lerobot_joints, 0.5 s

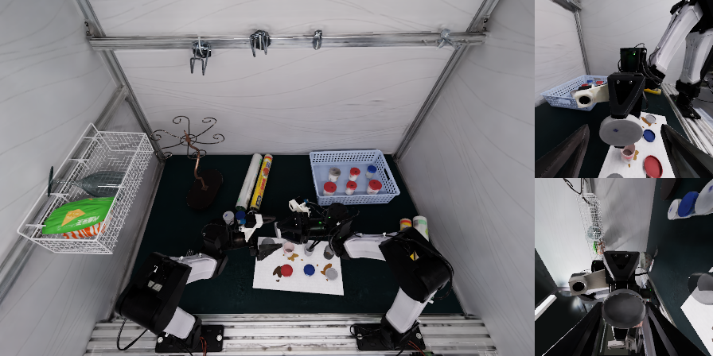R joints 29 104 42 60 -63 89, 277 23 179, -5 100 -1, -1 -1 -100, 53. L joints -23 89 26 64 57 0, 267 41 184, 19 -98 0, -98 -19 0, 94. Camera -83 62 905, 62 0 -78, -1 -100 -1
{"right_j1.pos": 28.9, "right_j2.pos": 103.9, "right_j3.pos": 42.3, "right_j4.pos": 60.1, "right_j5.pos": -63.5, "right_j6.pos": 88.7, "right_grip.pos": 57, "left_j1.pos": -23.1, "left_j2.pos": 88.9, "left_j3.pos": 25.9, "left_j4.pos": 64.0, "left_j5.pos": 56.5, "left_j6.pos": -0.1, "left_grip.pos": 100}

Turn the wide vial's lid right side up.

{"right_j1.pos": 28.9, "right_j2.pos": 103.9, "right_j3.pos": 42.3, "right_j4.pos": 60.1, "right_j5.pos": -63.5, "right_j6.pos": 88.7, "right_grip.pos": 46, "left_j1.pos": -23.4, "left_j2.pos": 89.0, "left_j3.pos": 26.3, "left_j4.pos": 62.3, "left_j5.pos": 54.8, "left_j6.pos": 0.9, "left_grip.pos": 100}
